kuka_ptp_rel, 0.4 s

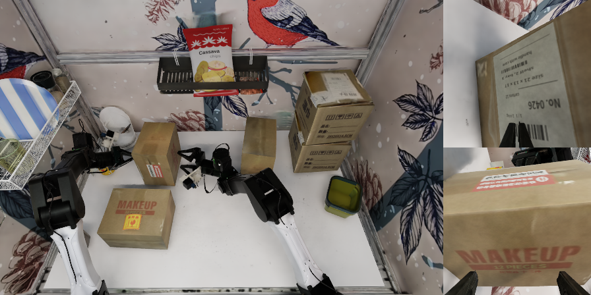R joints 30 146 94 50 -38 -88, 509 101 107, 38 92 -4, 10 0 99, 76. L joints 15 131 101 -31 60 -3, 531 298 116, 45 -77 -45, -22 -58 78, 0. Camera -116 -43 909, 65 -2 -76, -4 -100 -1

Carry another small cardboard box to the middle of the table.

R: PTP_REL {A1 2.05, A2 2.08, A3 4.91, A4 -3.26, A5 1.39, A6 -0.23}
R: GRIP(76.5)
L: PTP_REL {A1 -2.76, A2 -2.65, A3 -4.96, A4 6.31, A5 -0.10, A6 -4.34}
